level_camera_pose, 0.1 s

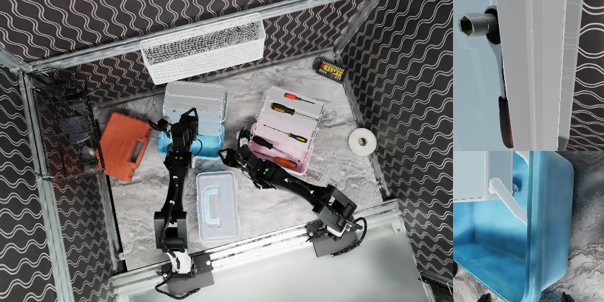R -4 1153 191, -64 66 39, 70 71 -4, 47. L -131 1105 338, 17 48 86, 9 -88 47, 47. Camera 1246, 0 98 17, 100 0 0
R499788298436566539570571496047 L467776335517548586509412547047

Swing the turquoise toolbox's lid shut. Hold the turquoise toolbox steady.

R498790298436566539570571495046 L468777337517547587509412546046
